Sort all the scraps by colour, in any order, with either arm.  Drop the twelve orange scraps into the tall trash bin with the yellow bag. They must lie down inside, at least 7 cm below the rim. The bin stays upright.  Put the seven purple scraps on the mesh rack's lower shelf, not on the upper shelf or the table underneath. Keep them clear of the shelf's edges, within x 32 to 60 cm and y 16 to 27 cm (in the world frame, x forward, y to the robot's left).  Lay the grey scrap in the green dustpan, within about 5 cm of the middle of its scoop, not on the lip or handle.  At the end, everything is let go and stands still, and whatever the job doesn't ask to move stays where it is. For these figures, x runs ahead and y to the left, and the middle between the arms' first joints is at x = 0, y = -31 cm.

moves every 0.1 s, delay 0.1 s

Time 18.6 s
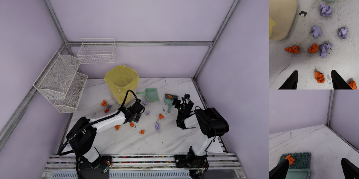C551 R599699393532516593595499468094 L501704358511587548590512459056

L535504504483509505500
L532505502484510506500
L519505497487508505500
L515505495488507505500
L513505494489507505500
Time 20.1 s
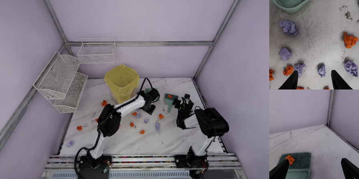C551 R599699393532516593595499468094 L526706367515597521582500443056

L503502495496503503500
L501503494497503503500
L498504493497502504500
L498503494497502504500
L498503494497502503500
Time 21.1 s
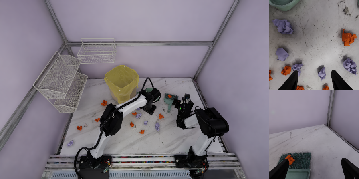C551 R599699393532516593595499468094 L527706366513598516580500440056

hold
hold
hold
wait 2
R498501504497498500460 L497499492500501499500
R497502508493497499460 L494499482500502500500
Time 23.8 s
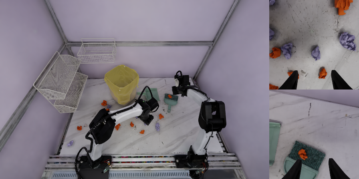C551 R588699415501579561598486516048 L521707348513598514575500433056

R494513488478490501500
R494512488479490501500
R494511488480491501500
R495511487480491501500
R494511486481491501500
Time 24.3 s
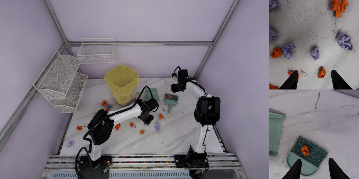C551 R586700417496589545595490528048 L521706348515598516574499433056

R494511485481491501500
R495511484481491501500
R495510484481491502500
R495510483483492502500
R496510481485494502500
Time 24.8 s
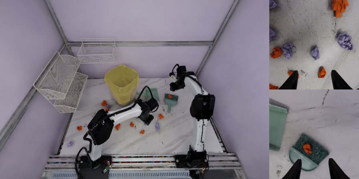C551 R584701418493595532592494538048 L521706348515598516574499433056

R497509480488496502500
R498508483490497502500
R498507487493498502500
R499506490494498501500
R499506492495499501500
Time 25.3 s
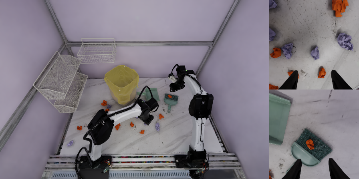C551 R584702415492597523591497542048 L521706348515598516574499433056

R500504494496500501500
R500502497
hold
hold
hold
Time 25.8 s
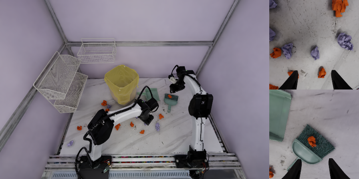C551 R584704413491598519590500543048 L521706348515598516574499433056

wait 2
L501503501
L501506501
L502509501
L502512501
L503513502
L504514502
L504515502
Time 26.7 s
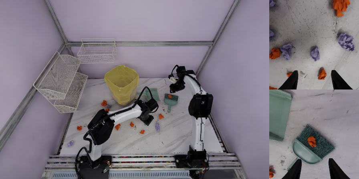C551 R584704413491598519590500543048 L521708348515598516574499433056

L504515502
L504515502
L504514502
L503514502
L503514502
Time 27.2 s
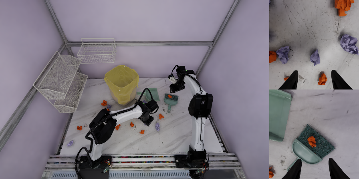C551 R584704413491598519590500543048 L522712349515598516574499433056

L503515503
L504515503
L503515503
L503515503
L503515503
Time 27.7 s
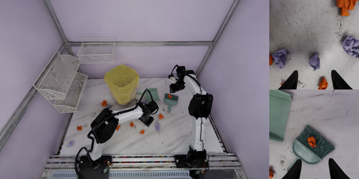C551 R584703413491598519590500543048 L523715349515598516574499433056

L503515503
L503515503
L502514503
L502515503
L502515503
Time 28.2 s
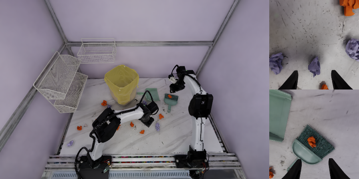C551 R584703413491598520590500543048 L524719350515598516574499433056

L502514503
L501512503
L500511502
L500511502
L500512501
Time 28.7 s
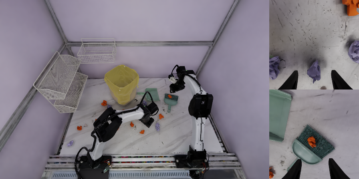C551 R584703413491598520590500543048 L524721350515598516574499433056

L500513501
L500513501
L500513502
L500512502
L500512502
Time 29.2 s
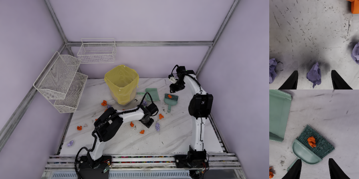C551 R584703413491598520590500543048 L524723350515598516574499433056

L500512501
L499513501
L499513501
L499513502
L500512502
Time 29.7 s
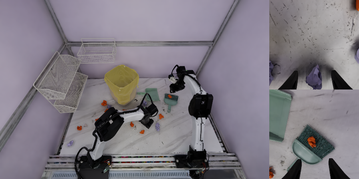C551 R584703413491598520590500543048 L524725350515598516574499433056

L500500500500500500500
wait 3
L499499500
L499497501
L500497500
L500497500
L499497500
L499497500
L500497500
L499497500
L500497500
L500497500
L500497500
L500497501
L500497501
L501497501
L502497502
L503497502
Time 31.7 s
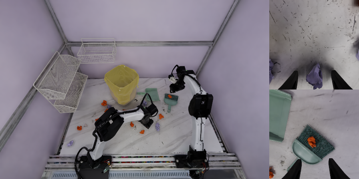C551 R584704413491598519591500543048 L523725349514598515574499433056

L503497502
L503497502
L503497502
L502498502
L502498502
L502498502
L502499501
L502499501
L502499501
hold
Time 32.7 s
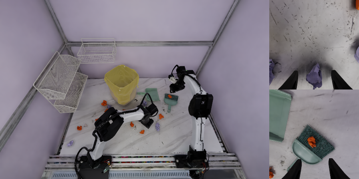C551 R584704413491598519591500543048 L524725350515598515574499433056

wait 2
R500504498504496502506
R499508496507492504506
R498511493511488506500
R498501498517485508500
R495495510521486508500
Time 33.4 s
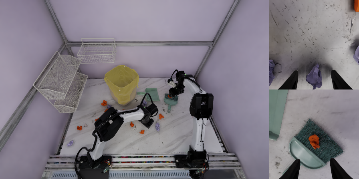C551 R584713408487598517588503547053 L524725350515598516574499433056

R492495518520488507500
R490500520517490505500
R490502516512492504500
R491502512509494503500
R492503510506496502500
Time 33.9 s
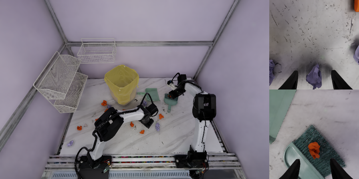C551 R583717412480593529583501556053 L524725350515598516574499433056

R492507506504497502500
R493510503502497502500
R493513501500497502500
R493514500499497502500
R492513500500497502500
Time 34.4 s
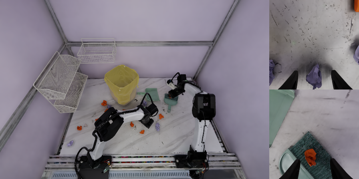C551 R582718415479592533583499556053 L524725350515598516574499433056

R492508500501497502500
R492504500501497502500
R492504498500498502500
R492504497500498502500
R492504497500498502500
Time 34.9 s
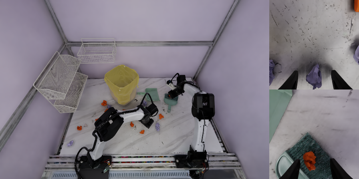C551 R582720416479592533583498556053 L524725350515598516574499433056

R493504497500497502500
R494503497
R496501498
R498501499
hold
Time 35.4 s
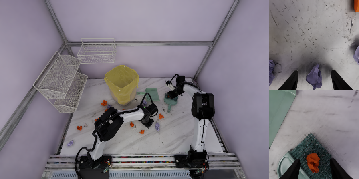C551 R581721415477592533582500558053 L524725350515598516574499433056

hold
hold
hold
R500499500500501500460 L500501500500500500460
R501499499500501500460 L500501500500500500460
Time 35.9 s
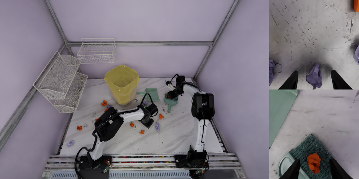C551 R580721415476592533581500558044 L524725350515598516574499433046

R501499499500501500473 L499501499500500500470
R501499499500501500493 L499501499500500500490
R501498499 L499501499500500500493
R502498499 L498501499500500500493
R493485500502500501500 L490489500501503503493
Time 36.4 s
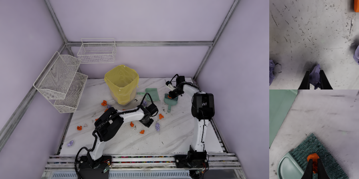C551 R580722415476592533581500558007 L524724350515598516574499433014

R485473501504500502500 L482478501501506506490
R478461501506500504500 L473469502502509510490
R473451501508500505500 L466465504502510512490
R473445501509500506500 L460467507502510514490
R474446500509501506500 L455471505502510516490
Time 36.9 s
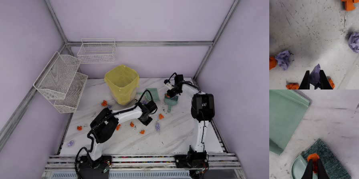C551 R574715415474589536580500559007 L520715351513598517569503428014

R475449499508501506500 L453474504501511517490
R474451498508501506500 L452475503501511517490
R474450498508501507500 L451475504501511517490
R474448499509501507500 L450476504501511517490
R474447499510501507500 L450477503501511517490
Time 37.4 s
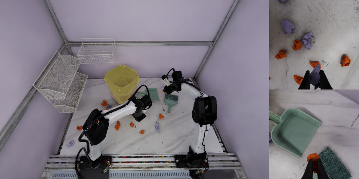C551 R564700414468584543580500560007 L505704353501598518559514421014

R473445500511501507500 L450478503500511517490
R473443501511501507500 L450478503500510517490
R473441502512501507500 L449478504500510516490
R474439503513501508500 L449479504500510516490
R475437503514501508500 L449479504500510517490
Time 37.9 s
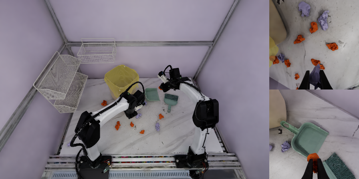C551 R553687412462579549580501561006 L489695355490597521548523415014

R476435503514501508500 L449481503499510518490
R475433503515501508500 L449482503499510518490
R475432503516501508500 L449481504498510518490
R500500500500500500500 L500500500500500500490
R500500500500500500500 L500500500500500500490
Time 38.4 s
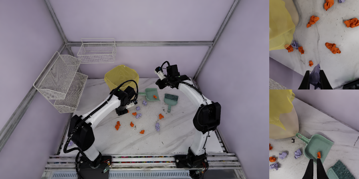C551 R542674410456572554578501562005 L473687357479595523536530412014

R504505501 L505504499
R502501503 L497504499
R502500503 L497504499
R502500503 L497504499
R502500504 L497504499
R502500504 L497504499
R502500503 L497504499
R502499503 L497504499
R504511504496500496540 L484498501499502507490
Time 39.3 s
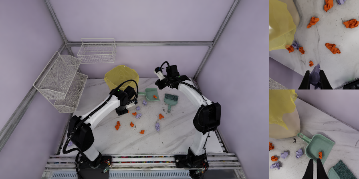C551 R542674409456572553578502563005 L475687357480595524536530412014

R506523505491500492540 L471493503499504513490
R509535505486500488523 L459488504499506518490
R513541503484500485500 L454483505500508521490
R515539499484500484500 L453477506501510522490
R515535496485499485500 L453473507502510522490
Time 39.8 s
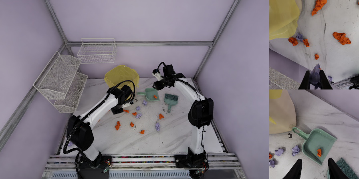C551 R543686412463582543578502563046 L464685358468592523529533410014

R514529494487499486500 L454469509502511522490
R513524493488499488500 L454468510502511522490
R511520493490499489500 L455468513501510523490
R510518494491499490500 L456468514501509524490
R509516494492499491500 L457469517499507525490
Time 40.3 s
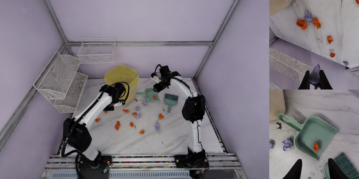C551 R546697413474592530577501563046 L448678362450582527510537408014

R508514494493499492500 L457470519498506525490
R507513494493499493500 L458470521497505527490
R507511494494499493500 L460472522496506528490
R506511494494499493500 L466468522497508530490
R506512494494499493500 L470462523500510530490
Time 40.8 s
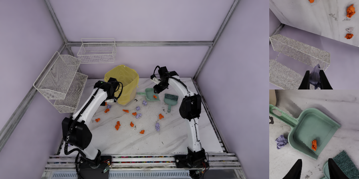C551 R548702412480595524577500564046 L433668368432567528495535406014

R506511494494500494500 L472460525503510528490
R506509494495500494500 L471461527504508527490
R506506494496499495500 L466472526503504523490
R505502495497499496500 L463482525501500520490
R504500496498499497500 L463493525499496516490
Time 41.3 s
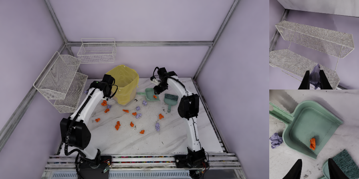C551 R550706412484597520577500563046 L421660376419547535477529407014

R502500496498499497500 L464500526498494513490
R502501495498499497500 L466510527497494510490
R502501495498499497500 L467514527496494508490
R503501496498500498500 L468514525497494507490
R502501497 L469514524498493506490
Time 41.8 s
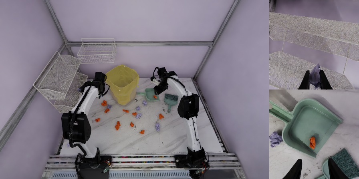C551 R550706412485597519577499564046 L406664383412541526481520404014

L469514524498494504490
L468514524498494503490
L468515523498495500490
L472517522497496497490
L482513518498498497490
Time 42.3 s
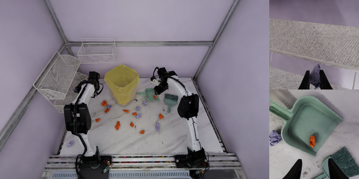C551 R551706411486597518577499564046 L393673390410541515489512401014

L487514515497499494490
L490514512496499493490
L490515511496499492490
L491517507495499491490
L494517504495499490490
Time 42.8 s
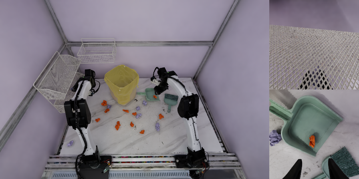C551 R551706411486597518577499564046 L386677394413548511493510401014

L496515504496499490490
L498514503496499489490
L498515502495498488490
L500514501496498490490
L501515499495498489490
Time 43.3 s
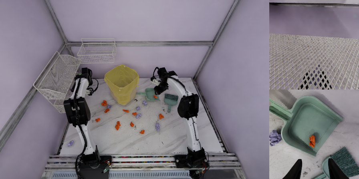C551 R551706411486597518577499564046 L384681396419558508495506400014

L502516497494498488490
L502512499496499490490
L502510498497499494490
L503509497497499496490
L502507500
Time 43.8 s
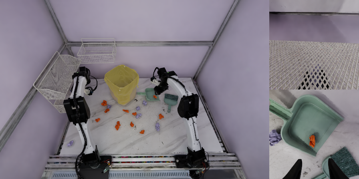C551 R551706411486598517577499564046 L383683395426567504497503400014

L501506501
L501506502
L501505501
L500503501
hold
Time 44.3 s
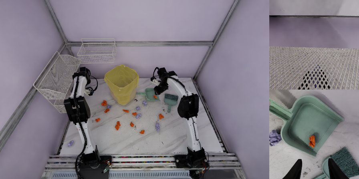C551 R551706411486598518577499564046 L384685395427568503498501400014

hold
hold
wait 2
R495513500500499500492 L500500500500500500522
R491524500499499500492 L500500500500500500522
R491524500499499500495 L500500500500500500516
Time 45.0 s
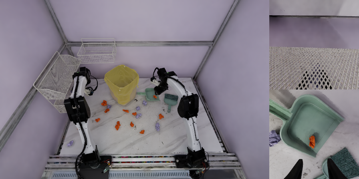C551 R551708411487598517577500564041 L384685395427568503498502400026

R491521504
R493522507
R495525507
R496525506
R496520504
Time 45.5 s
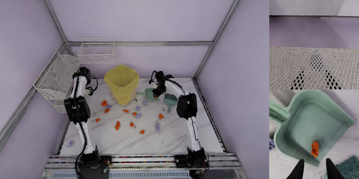C551 R548716411486598517576499565039 L384685395427568503498502400034

R496516503
R496513503
R497514503
R497516502
R497517502
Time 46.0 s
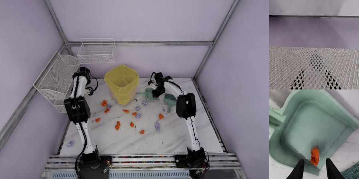C551 R547720412486597518576499565039 L384685395427568503498502400034

R497515501
R498512500
R498508500
R499507500
R499506499
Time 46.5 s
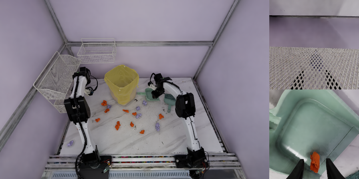C551 R547722413486597517576499565039 L384685395427568503498502400034

R499506499
R499506499
R499505499
R500503499
hold
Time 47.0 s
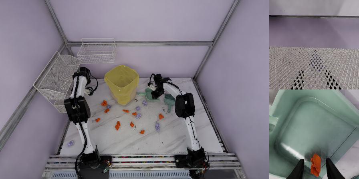C551 R547724413486598516576500565039 L384685395427568503498502400034

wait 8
R500498501
hold
hold
hold
hold
hold
hold
hold
R500498500501500500469 L500497500501501505526
R500498500501500500469 L500494500501501509526
R501498500501500500485 L501490499502502514514
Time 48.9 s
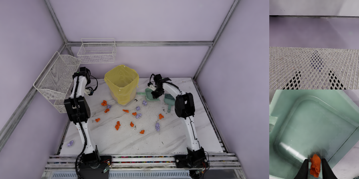C551 R547724412486598516576500565015 L384686395426568502498502400053

R501499499 L501481498504502517500
R501499498 L507471497506504518500
R502497498 L513467497506505518500
R496481499503500502500 L519464494507505517500
R490468498506500505500 L522462492508505515500
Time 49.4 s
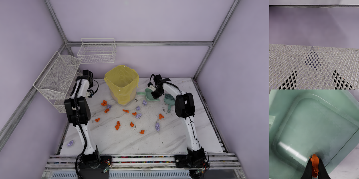C551 R547725412486598516576500565008 L384683393416554504496502400060

R486455497509500508500 L528461488509506512500
R482444496512500510500 L532459486510506509500
R480439499514499512500 L531457482511506507500
R481441499514500513500 L530456480512505505500
R482446499514500513500 L530461477512505503500
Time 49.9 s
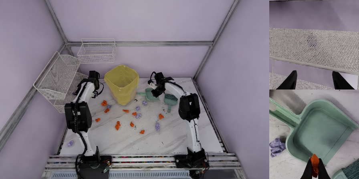C551 R543711410479595525576500565008 L396673390412545516486508401060

R483449498513500513500 L531465477512506501500
R482448498513500513500 L533473474511506498500
R481445499514500513500 L535477473512507495500
R480443499515500513500 L532491475512505488500
R480443498515500513500 L529506478512504482500
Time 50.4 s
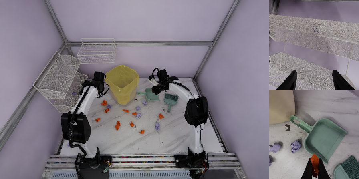C551 R539695407467587537577502564008 L409662383415544531477522405060

R479444497515500513500 L519523484510499477500
R479445497515500512500 L512535490507495474500
R477445496514499512500 L509539494506493473500
R476445495515499511500 L507540495505491472500
R475446495514499511500 L509541494504490472500
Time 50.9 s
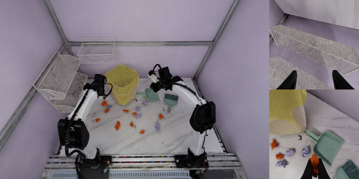C551 R532678404458577548576502565008 L415669379428561535488538408060

R476446494514499510500 L512540494503491471500
R477445496515500509500 L517537492503492471500
R479443497515500509500 L520534491504493470500
R480439500516501509500 L523530490504494470500
R480434502517501510500 L524526491505494470500
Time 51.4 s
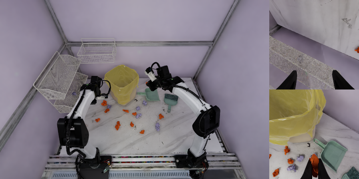C551 R524665400450568554574502567008 L418682376448580530512541410060

R478431505519502511500 L525520493507493470500
R477430506519502512500 L524516495508493470500
R473433509519502512500 L524516497508492470500
R470436512519502513500 L523516499508492470500
R465447518518503513500 L524517500507492470500
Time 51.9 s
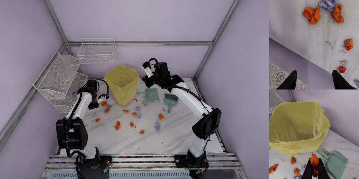C551 R514648399443555562573499568008 L424692373475593528535535413060

R461462524516503512500 L524516501507492471500
R459478530514503511500 L524514502507491471500
R459486532512504510500 L524513502508492471500
R460488531513504511500 L524511502508492471500
R463483529513504511500 L524508503508493473500
